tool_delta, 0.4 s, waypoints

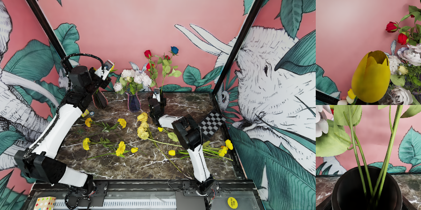R 16 707 665, 15 11 98, 99 -6 -14, 78. L -256 435 587, 23 10 97, 73 63 -24, 3. Camera 882, 1 77 63, 100 -2 0

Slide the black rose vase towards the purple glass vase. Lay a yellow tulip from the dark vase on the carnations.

R501481499508507505493 L489541479484502522497
